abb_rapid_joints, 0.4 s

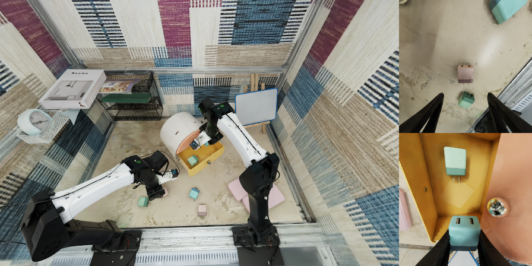R joints 26 116 125 -84 -2 -102, 388 -110 207, 19 13 -97, 76 61 23, 41. L joints -40 83 60 -62 1 27, 195 136 92, 2 -7 -100, -92 -39 1, 74. Camera -42 -62 800, 63 -1 -78, -3 -100 -1
T_ROB_R: MoveAbsJ [26.0,116.1,124.6,-83.9,-1.7,-102.2], vmax, fine, tool0;
T_ROB_R: g_MoveTo 41.0;
T_ROB_L: MoveAbsJ [-40.0,82.9,59.8,-62.0,1.2,26.7], vmax, fine, tool0;
T_ROB_L: g_MoveTo 73.8;

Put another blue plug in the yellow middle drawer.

T_ROB_R: MoveAbsJ [24.8,113.0,114.8,-75.4,-3.9,-100.6], vmax, fine, tool0;
T_ROB_R: g_MoveTo 29.0;
T_ROB_L: MoveAbsJ [-40.2,84.8,56.3,-56.1,0.9,25.0], vmax, fine, tool0;
T_ROB_L: g_MoveTo 74.5;
